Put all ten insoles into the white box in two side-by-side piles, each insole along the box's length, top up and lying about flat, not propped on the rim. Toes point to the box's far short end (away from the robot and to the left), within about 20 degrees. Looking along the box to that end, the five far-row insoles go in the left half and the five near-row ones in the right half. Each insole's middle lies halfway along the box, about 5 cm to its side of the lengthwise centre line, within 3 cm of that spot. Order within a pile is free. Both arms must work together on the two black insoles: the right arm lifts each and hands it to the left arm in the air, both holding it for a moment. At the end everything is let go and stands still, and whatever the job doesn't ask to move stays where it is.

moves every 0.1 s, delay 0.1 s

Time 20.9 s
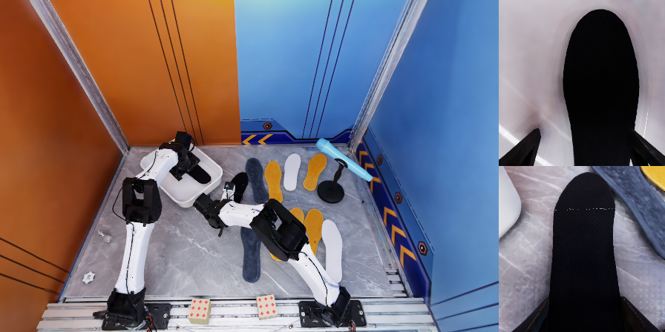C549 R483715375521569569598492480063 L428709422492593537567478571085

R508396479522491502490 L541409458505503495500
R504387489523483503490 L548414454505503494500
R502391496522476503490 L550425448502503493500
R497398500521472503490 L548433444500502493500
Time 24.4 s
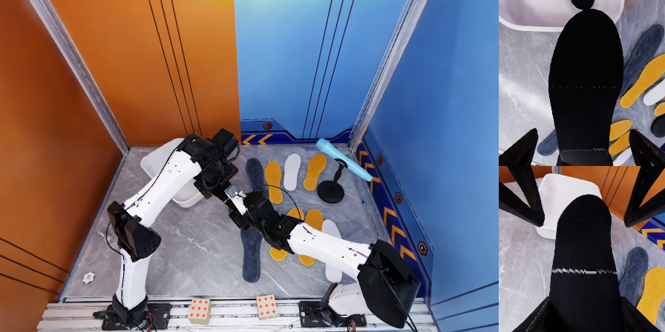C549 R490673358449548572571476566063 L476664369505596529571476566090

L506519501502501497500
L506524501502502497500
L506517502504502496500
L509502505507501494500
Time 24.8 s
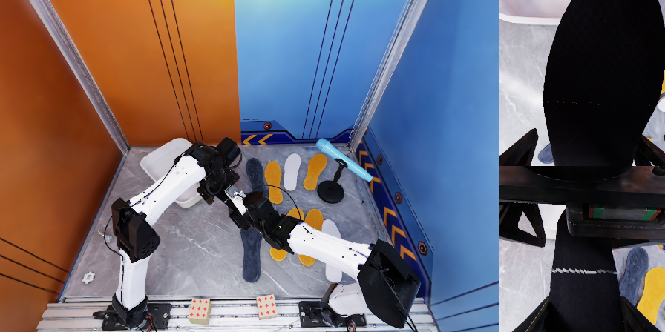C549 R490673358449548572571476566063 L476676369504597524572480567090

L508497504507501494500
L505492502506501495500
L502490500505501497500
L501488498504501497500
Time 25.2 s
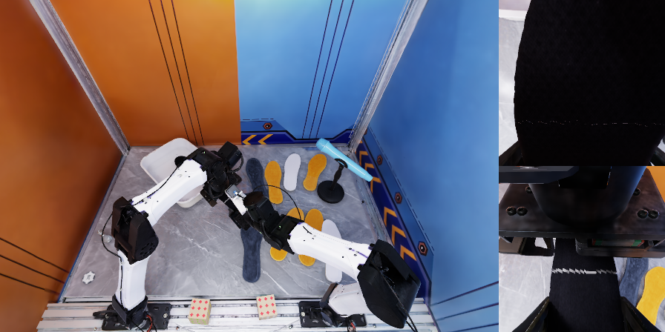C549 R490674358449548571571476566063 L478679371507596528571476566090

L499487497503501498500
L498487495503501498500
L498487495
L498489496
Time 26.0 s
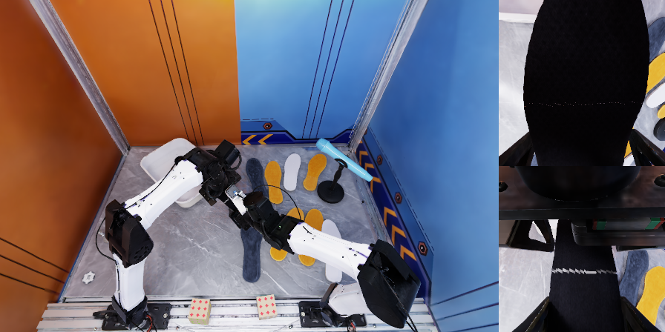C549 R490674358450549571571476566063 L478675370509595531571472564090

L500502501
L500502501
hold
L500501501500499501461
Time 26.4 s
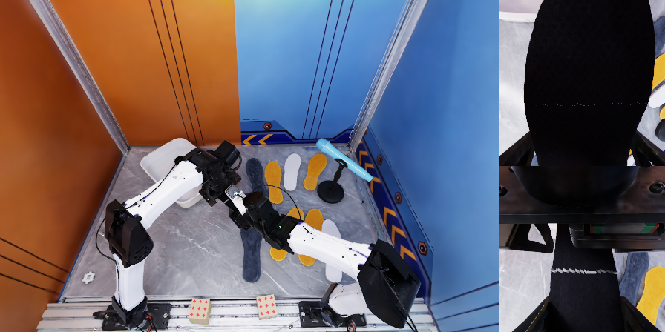C549 R490674358450549571571476566063 L478675370509595531572472564090

L500501501499499501461
L500501501499499501478
L500501501500499500481
L500501501500499500481
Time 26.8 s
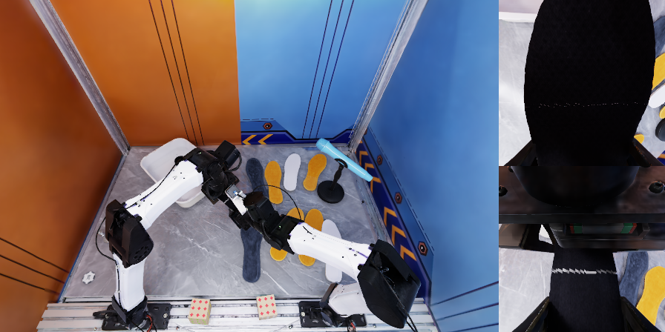C549 R490674358450549571571476566063 L478675370509595531572472564071

L500501501500499501481
hold
hold
hold
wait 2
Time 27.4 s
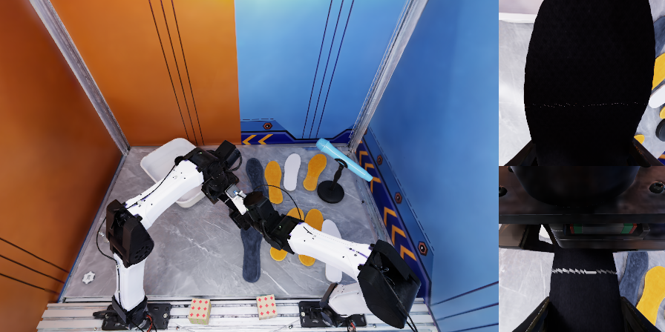C549 R490674358450549571571477566063 L478675370509595531572472564071

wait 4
R500500500500499500528
R500500500500499500528
R500500500500499500521
hold
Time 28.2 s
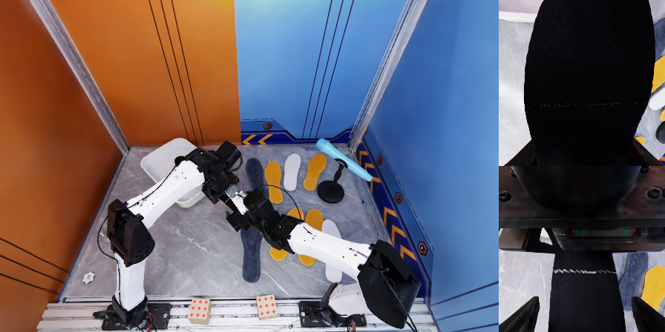C549 R490674358450549571571477566090 L478676370508595531571473565071

L500498499
L500498499
R508492488500501500500 L500498499
R516484476500503500500 L500498499
R525494471497513500500 L489498511
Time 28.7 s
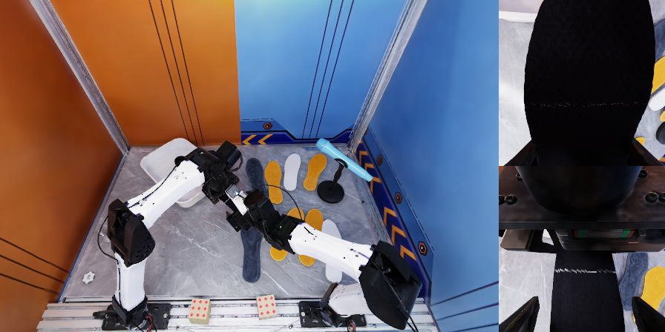C549 R491671355449548571571476567090 L478676370508595531571473565071

R528510472493523500500 L479498522
R531533480489532499500 L461501535500501501490
R535545486486537498500 L446505545499500502490
R538544489488540499496 L439512545498500503490
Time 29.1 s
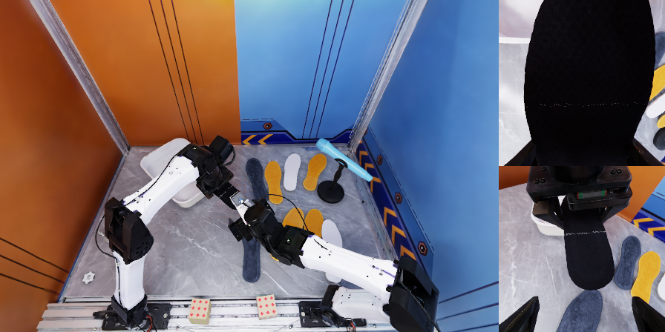C549 R496672346461551577582482554090 L468675379506594533569473567071

R538541490489542500500 L439516542497501504490
R538538489491542502500 L441518540497502505490
R538533488493542503500 L442518541498503504490
R536526488495542505500 L441520540498503505490
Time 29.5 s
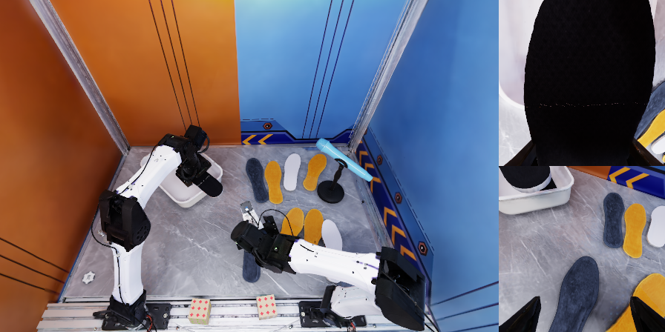C549 R504686342489562578596487525087 L446679393499595531567478571071

R535523488497542506500 L439522539498502505490
R537525486497542506495 L441523539499502505490
R540526483498541505495 L442523539499502505490
R544527478499540505500 L452519532499502504490
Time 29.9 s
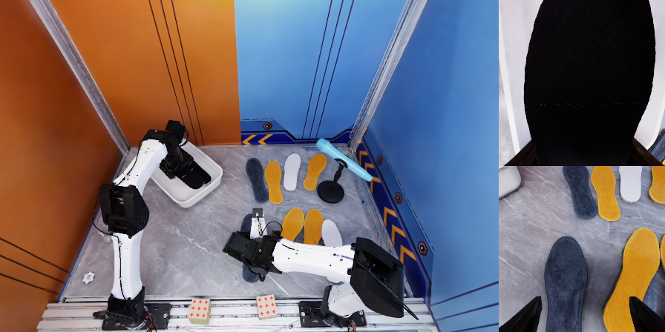C549 R511695338512568572599494488083 L426686406493595529566482573071

R546527474500539504500 L461515525499502504490
R544523475501533503500 L478510511498503503490
R543522476500528501500 L491505504498503502490
R534515482499519498500 L497504500498503501490
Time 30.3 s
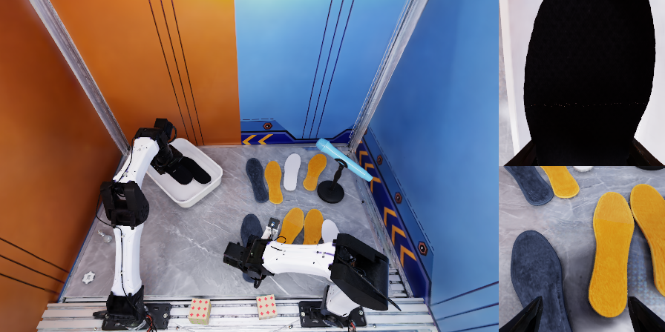C549 R519701332527571565592502460083 L416689412491595530567484572071

R524508488500511496500 L498504500
R517504493500506495500 L498506500
R516503494499503493500 L498506500
R515503495499502492500 L498506500
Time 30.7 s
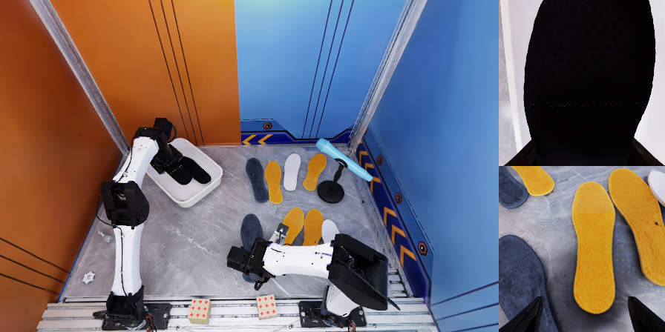C549 R523704330531572562586506450083 L416689412491595529568484571071

R515502495499502492500 L498505500
R514502496499501492500 L498503500
R510501497500500493500
R506499499500500496500
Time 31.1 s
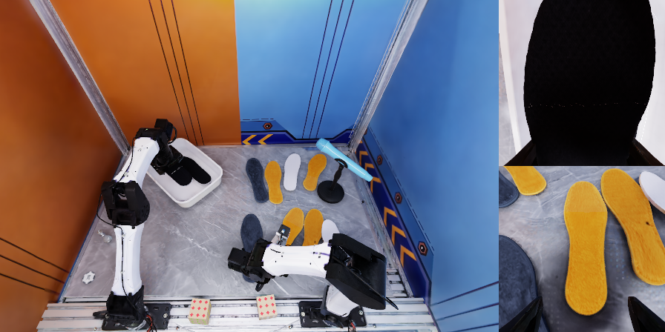C549 R525705329535572560585502448083 L416690412491595528569485571071

R503498501
R501497502
R500498502
R500498502
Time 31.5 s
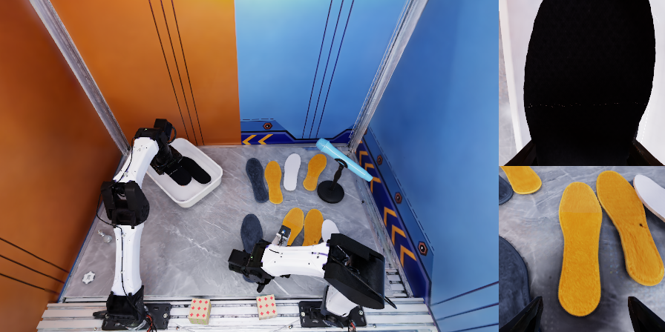C549 R527705328537571560586499448083 L416690412491595528569486571071

R499499502
R499499501
hold
hold
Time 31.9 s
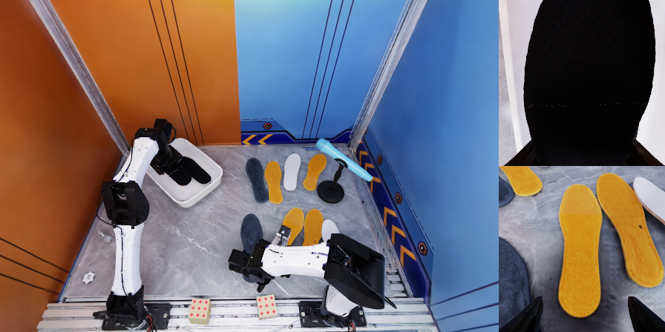C549 R527704329537571560586499448083 L416690412491595528569486571071

hold
R501510508 L500512501498500500490
R503521515501501500500 L499524502496500501490
R504529517 L498539502493500502490
R501532516500500500500 L497551503491501503490
R496524511 L496552503491501504490
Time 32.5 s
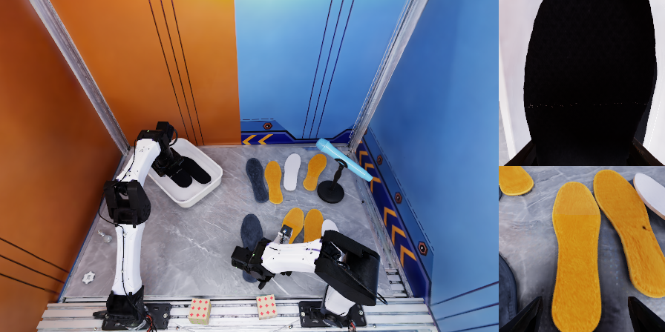C549 R530712332540570559584497446083 L415699412490597522569490572071

R493517508501498503500 L495546504493501504490
R493513505501498503500 L496533505497500504490
R495513504 L496521507501500503490
R496510503 L497509507503500503490
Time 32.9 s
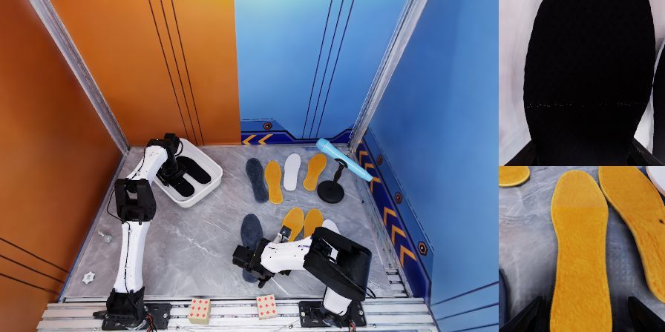C549 R528716333538570560584500446083 L415713412489598514569497572071

R497507502 L497505505502500502490
R498506500 L497501503
R499506500 L497500502
R499506499 L498500502
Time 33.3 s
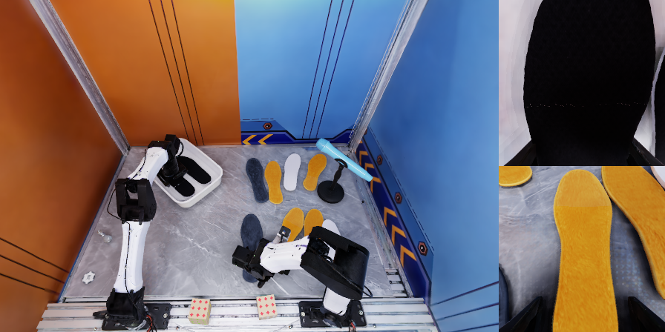C549 R528716334538570561584501446083 L415715413489598515569497572071

R499506499 L498500501
R499505499 L498500500
R500505498
R500505498
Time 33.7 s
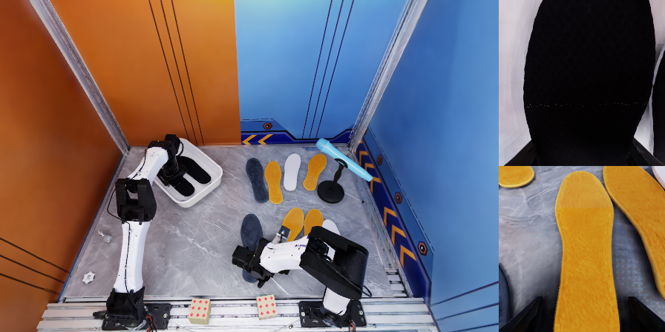C549 R528716335538569562585501447083 L414714413488598516569497572071

R500505497
R500505497
R500505497
R500505497497500501500
R500505497
R500505497497500501460 L500499500500500500514
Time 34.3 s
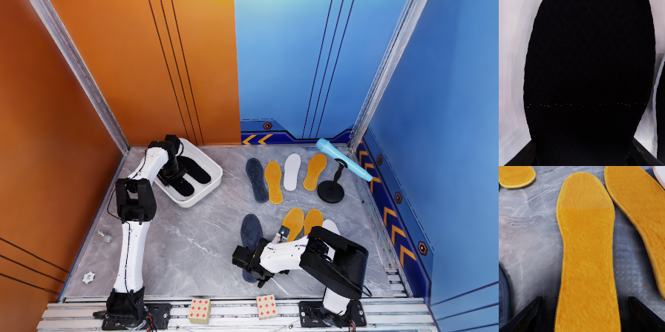C549 R528716335538568562585501448082 L414715413487598516569498572071

R500505496497500501460 L500499500500500500510
R500505496497501501475 L500499500500500500508
R500504496497501501482
R500504496497501501482
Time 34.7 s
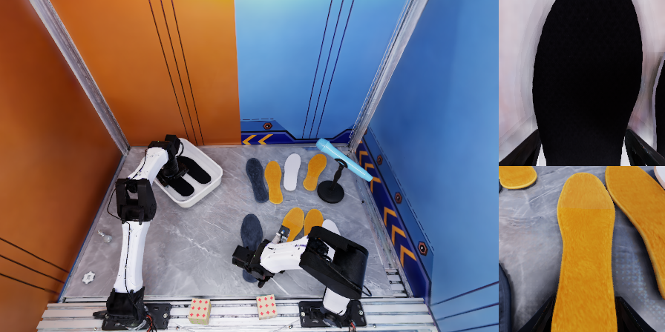C549 R528716335538568563585501448057 L414715413487598516569497572081

R500504496497501501482
R501493496502501497490 L502486498501500500500
R501482497508501494490 L504474496502500500500
R501467497514500490490 L507455492504500500500
R500452500520499486490 L509437491506500499500
R492438511523491486490 L517424487508500498500
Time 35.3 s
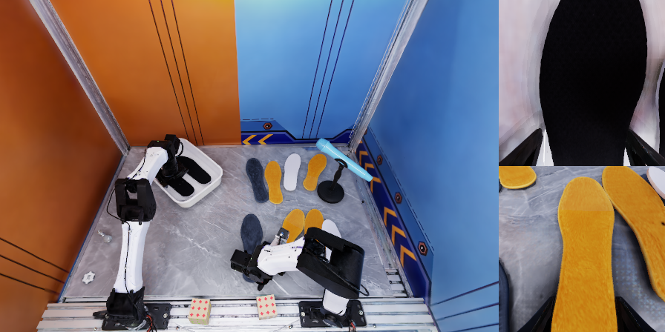C549 R528714333541565565585498448057 L414712411487598515569498572081

R486430519524484486490 L526422483509500498500
R479429524521475488490 L539432476508500496500
R471427527518469489490 L549443469506500495500
R465430528517465490490 L555456463503500493505
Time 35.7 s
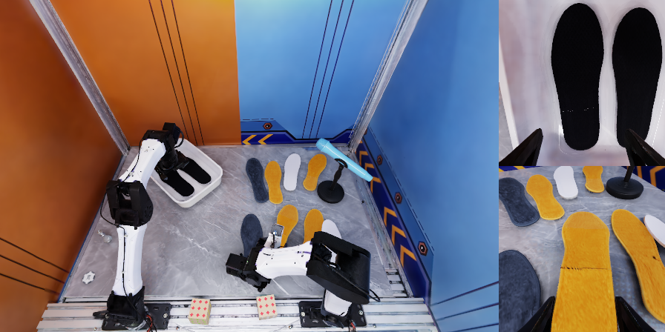C549 R523699337531550581594497465057 L424690406489596524572491569081

R463435528516465489490 L557464462501499492505
R461442528516465489490 L557467462501498491505
R459445529515465491490 L557466461501498491500
R455451527513464494490 L557465459501498490505
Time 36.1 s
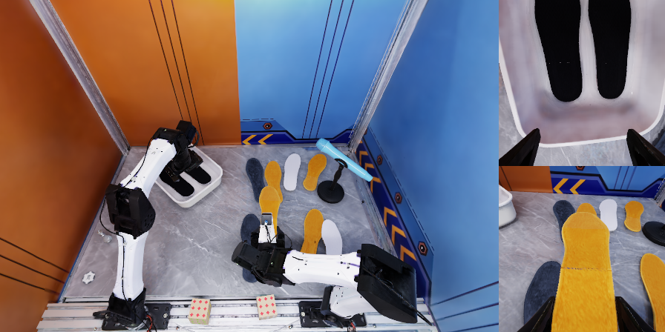C549 R515688344505541591599488500057 L442681395494597525573487567086

R452454526512463497490 L558463459502498490505
R450459524511461499490 L557465457501498490500
R450464522510460500490 L556466456501498490500
R450466520510460501490 L553470455501497491500
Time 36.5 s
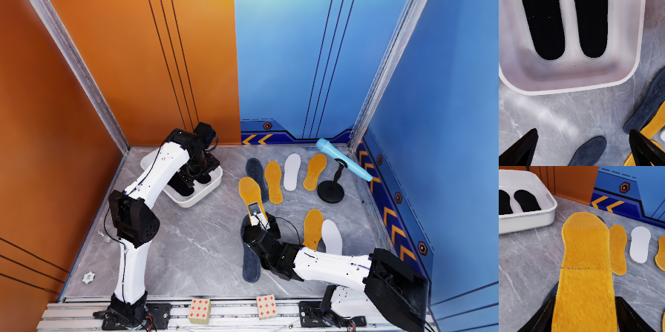C549 R506683351481540590594481529057 L459674385499596526575483565090

R449470518510460502490 L549471454502497492500
R453470513510465503490 L538475460502496493500
R456464511510470506490 L527480467501495494500
R464457507511479508490 L512486481501494496500
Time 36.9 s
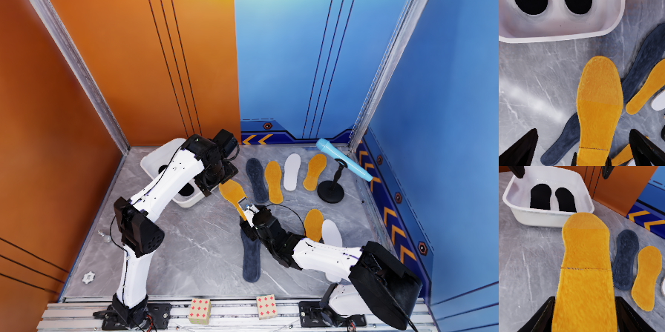C549 R497686356453543577576476561057 L477668371505596527575478562090

R473457505511487510490 L502491490500494498500
R482461504510493509490 L498491495501495498500
R487464505509497509490 L497491496501497498500
R490465507508499509490 L498491497501498498500
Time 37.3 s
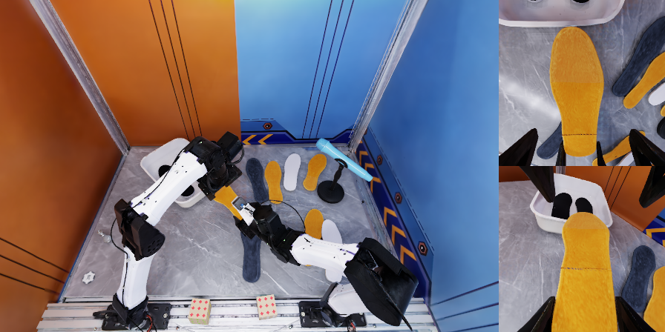C549 R492684356444541572569475568057 L478668370505596527573478565090

R491466507508500509490 L498491496
R492469507507500508490 L498492496
R495475505505500506490 L499493497
R498485502503500504490 L499497498
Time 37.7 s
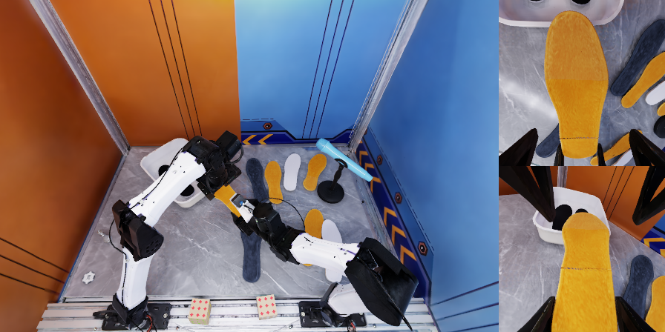C549 R490678358441534574570476567057 L478665369506596529572476565090

R500492500
R501497499 L501502500
L501503500
R501502500 L501502500
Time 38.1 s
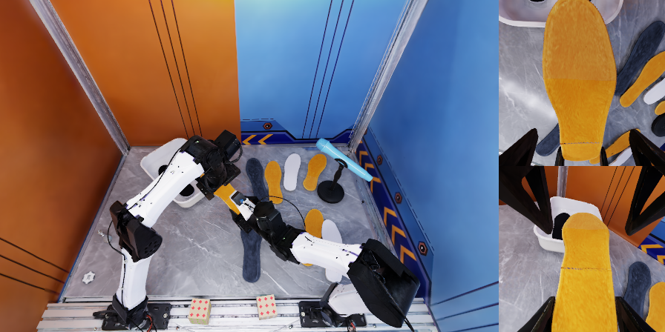C549 R490675358440531574571476567057 L477665369506596529572476566090

R501502500 L501502500
R501502500 L501502500
R501502499 L501502500
R501502499 L501502500
R501502499 L501502500
R501503499 L500502500
R501503499
R501503499 L500502500
R501503499
R501503499
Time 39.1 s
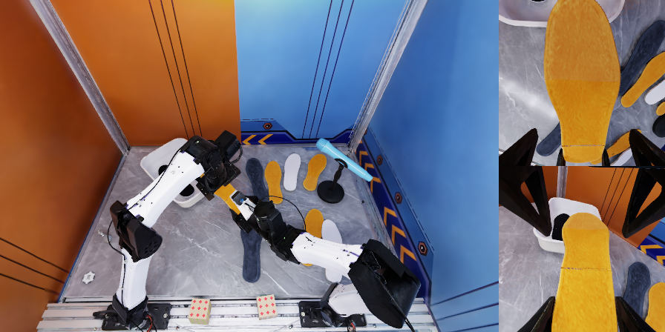C549 R490675358440531574571476567057 L477665369506596528572477566090

R501503500
R500503500
R500502500
R500502500
R500502500
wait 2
L505511502500501500500
L507522502500502500500
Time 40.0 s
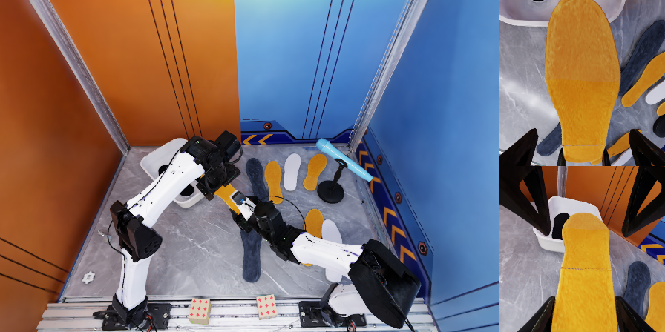C549 R490675358441531574571476567057 L477666369505596528572477566090

L508528503
L509523505
L509505507504502497500
L508494506505502496500
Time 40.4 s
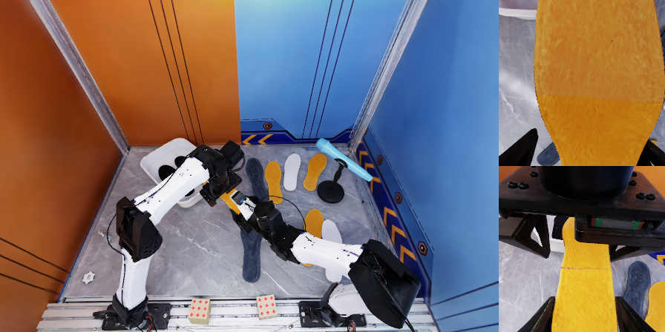C549 R490675358441531574571476567057 L478678369503597524573482566090

L505490504504502497500
L503490502503502498500
L502491500503502499500
L502491500502501499500
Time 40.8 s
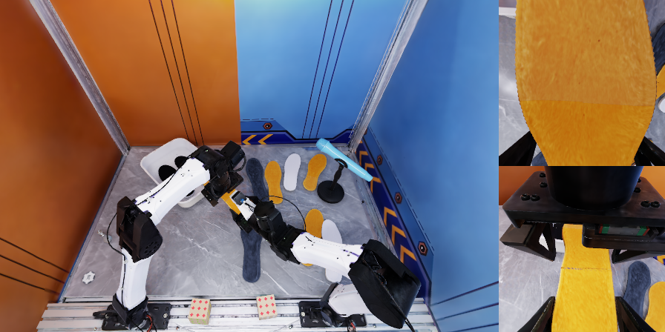C549 R490675358441531574571476567057 L479678370504597526572479566090

L501491500
L501492500
L501493500
L500494500
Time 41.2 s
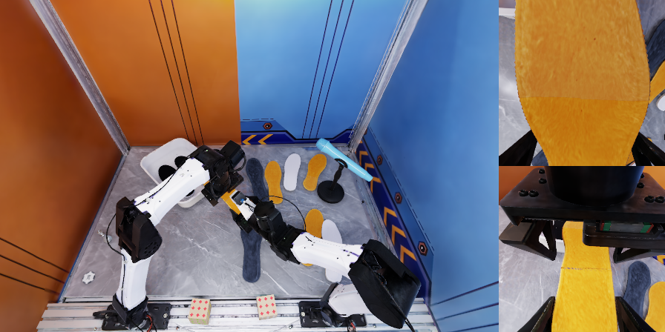C549 R490675358441531574571476567057 L479676370505596527573478565090

L500496500
hold
hold
L499502499
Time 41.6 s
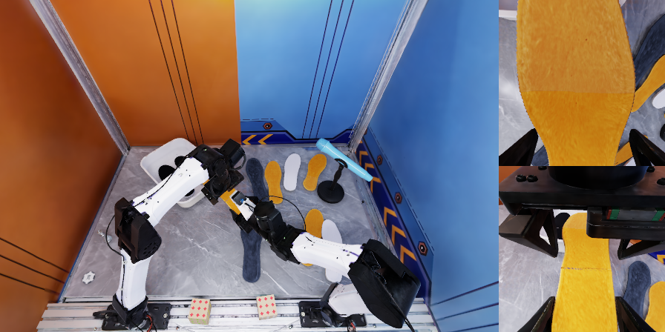C549 R490675358441531574571476567057 L480675370506596528573477565090

L499503500
L499503500
L499503500
L499503500
L499503500
L499503500
L499502500500500500460
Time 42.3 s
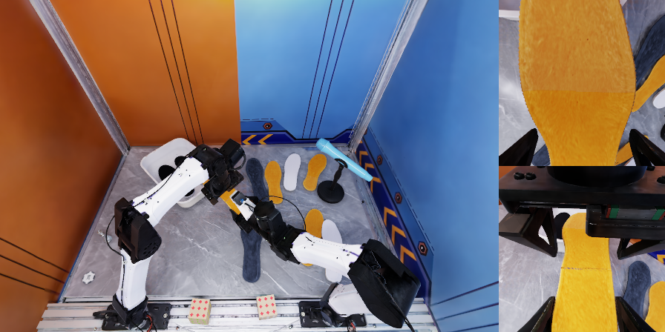C549 R490675358441531574571476567057 L480675370506596528573477565090

L499503500500500500460
L499503500500500500468
L500501501500500500478
R500498499 L500500500500500500478
